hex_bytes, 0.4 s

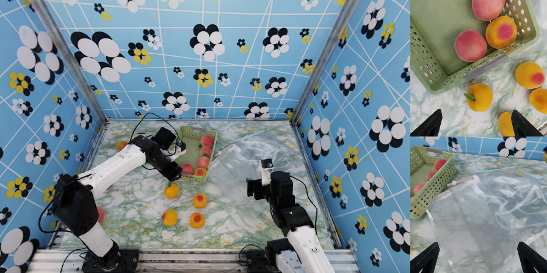R 214 728 377, -12 58 81, 99 0 15, 91. L -143 755 427, 23 96 16, 76 -7 -65, 82. Camera 904, 0 77 63, 100 0 0

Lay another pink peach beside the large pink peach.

800800800800800800000C215E38DC61678092D1AA
